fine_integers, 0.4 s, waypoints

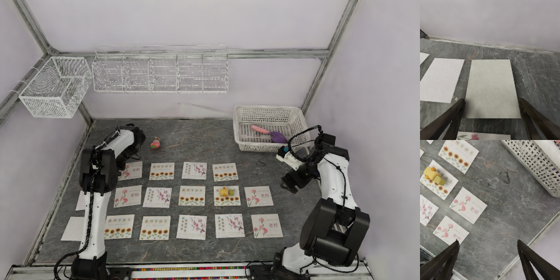R 299 -376 142, 25 22 -94, 64 -76 -1, 91. L 427 388 38, -15 78 -60, 98 18 -1, 88. Camera -109 -56 883, 63 -2 -78, -2 -100 1
29851,-37648,14245,-27983,-10203,-4771,9102,42676,38844,3775,-14900,-17852,-7294,8779

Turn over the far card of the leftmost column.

29817,-37650,14138,-27986,-10079,-4725,9180,42685,39344,5775,-17192,-14721,-5760,8538
